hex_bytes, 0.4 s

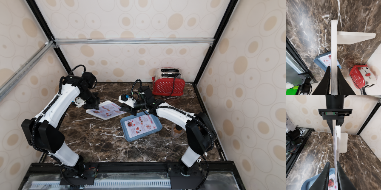R -122 624 432, -92 38 8, 4 -12 99, 17. L -272 634 444, 15 98 12, -1 -12 99, 14. Camera 861, 1 76 65, 100 -1 0

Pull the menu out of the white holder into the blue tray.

8197FF7837FD7F2810D337FD805800800800800FFF
